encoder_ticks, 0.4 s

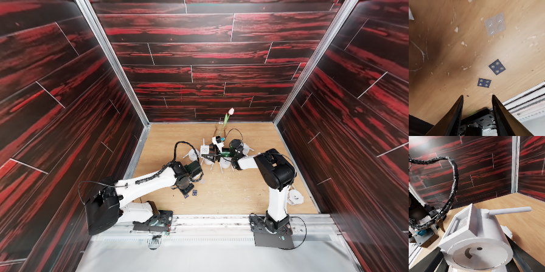R joints 28 118 53 64 -61 16, 331 45 161, 1 100 -1, 96 -1 -27, 72. L joints -50 78 48 -59 -4 -8, 145 150 74, 6 4 -100, -67 -74 -7, 48. Camera -58 26 795, 63 4 -78, 5 -100 -1
2369,3386,2656,2781,1354,2228,72,1479,2936,2599,1372,2001,1961,48

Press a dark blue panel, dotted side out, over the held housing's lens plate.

2369,3386,2656,2781,1352,2227,31,1461,2927,2510,1445,2039,2047,49
